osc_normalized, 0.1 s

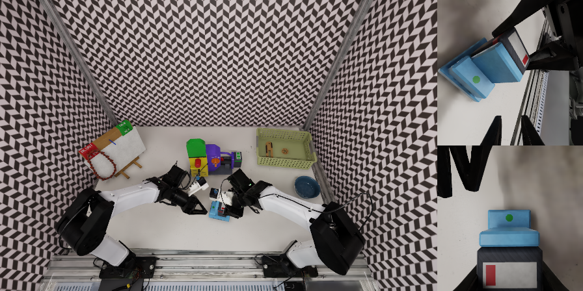R 208 -72 74, 11 45 -88, 98 -21 2, 54. L 185 23 92, -25 -79 -57, -61 -33 72, 20. Camera -111 -40 878, 63 0 -78, -1 -100 0

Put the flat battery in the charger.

[0.001, 0.004, 0.000, -0.018, 0.009, -0.005, -0.03, 0.000, 0.000, 0.000, 0.000, 0.000, 0.000, 0.57]
